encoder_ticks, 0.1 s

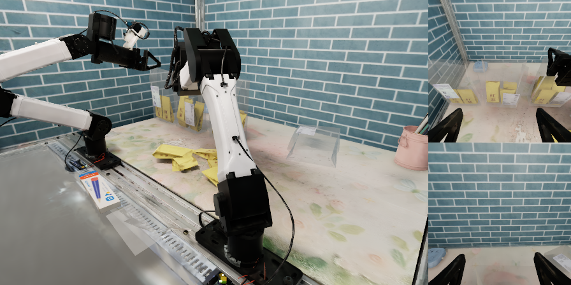R joints 61 128 96 46 62 -12, 408 122 280, 99 -3 10, -3 -100 1, 81. L joints -3 26 41 -31 -3 -1, 235 301 292, 96 1 -27, 1 -100 0, 88. Camera -292 -502 377, 67 63 -39, 68 -73 0
2745,3508,3141,2566,2749,1906,81,2019,2346,2519,1697,2011,2034,88

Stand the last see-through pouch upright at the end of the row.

2745,3508,3141,2566,2749,1906,81,2019,2346,2519,1697,2011,2034,89
